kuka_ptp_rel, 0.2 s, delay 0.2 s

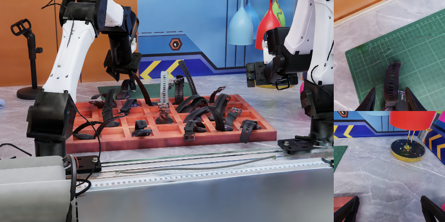R joints 4 89 19 46 11 3, 374 -317 82, 91 -15 -40, -14 -99 4, 96. L joints -25 139 115 -31 -4 2, 557 69 56, 55 -17 -82, -40 -91 -8, 47. Camera -1071 299 471, 93 -21 -30, -22 -98 0

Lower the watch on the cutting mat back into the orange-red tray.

L: PTP_REL {A1 -0.01, A2 0.01, A3 -0.10, A4 0.03, A5 0.00, A6 -0.01}
L: GRIP(46.0)
